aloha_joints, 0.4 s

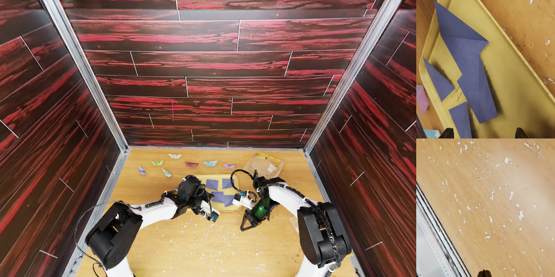R joints 15 105 67 -69 -42 -29, 219 -126 81, -40 58 -71, 45 -55 -70, 0. L joints -34 102 55 1 13 96, 346 19 60, 41 -57 -71, -54 48 -69, 42. Camera -57 -1 888, 70 4 -71, 4 -100 -1
[-0.601, 1.787, 0.952, 0.021, 0.234, 1.669, 0.47, 0.256, 1.831, 1.176, -1.205, -0.728, -0.504, 0.00]

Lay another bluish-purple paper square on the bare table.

[-0.596, 1.854, 0.993, 0.034, 0.270, 1.698, 0.48, 0.256, 1.831, 1.176, -1.205, -0.728, -0.504, 0.00]
